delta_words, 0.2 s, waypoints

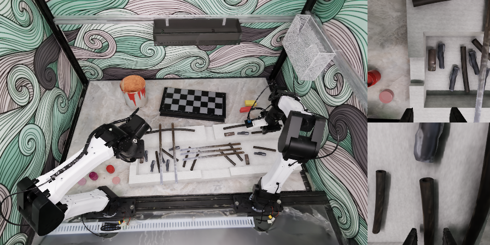R 395 844 517, -2 100 3, -10 -3 99, 24. L -191 762 356, -2 96 28, 100 0 8, 35. Camera 918, 1 83 55, 100 -1 0

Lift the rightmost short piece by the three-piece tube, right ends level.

R down 8 near 1 tipnear 1 close 1 L right 0 open 1
